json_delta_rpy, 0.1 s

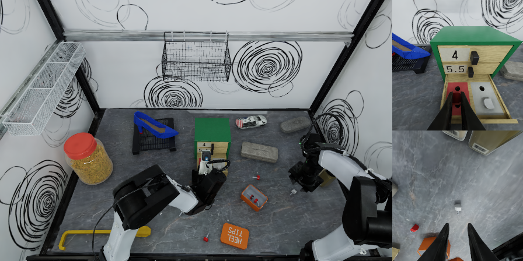R 274 -344 70, 5 -7 -100, -81 -59 0, 34. L 367 14 77, 95 -2 -32, -2 -100 0, 15. Camera -117 58 861, 64 -1 -76, 0 -100 1

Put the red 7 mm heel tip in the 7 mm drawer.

{"right": {"grip": 0.37}, "left": {"position": {"x": -0.1, "y": 0.1, "z": -1.1}, "grip": 0.00}}
